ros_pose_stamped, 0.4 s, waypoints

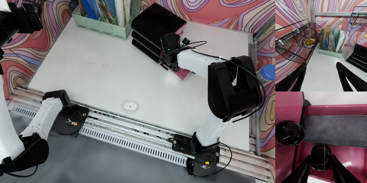R 385 -113 44, 55 -3 -83, -33 -93 -18, 47. L 198 362 387, 93 23 -27, 24 -97 0, 72. Camera -96 -66 696, 38 10 -92, 28 -96 0
right_pose: {position: {x: 0.3846, y: -0.1131, z: 0.0438}, orientation: {x: -0.939, y: 0.189, z: -0.285, w: 0.040}}
right_gripper: {position: 0.0473}
left_pose: {position: {x: 0.1982, y: 0.3621, z: 0.3868}, orientation: {x: -0.792, y: -0.098, z: -0.598, w: 0.072}}
left_gripper: {position: 0.0718}

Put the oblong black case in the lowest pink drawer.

right_gripper: {position: 0.0623}
left_pose: {position: {x: 0.1982, y: 0.3622, z: 0.3868}, orientation: {x: -0.792, y: -0.099, z: -0.598, w: 0.073}}
left_gripper: {position: 0.0717}
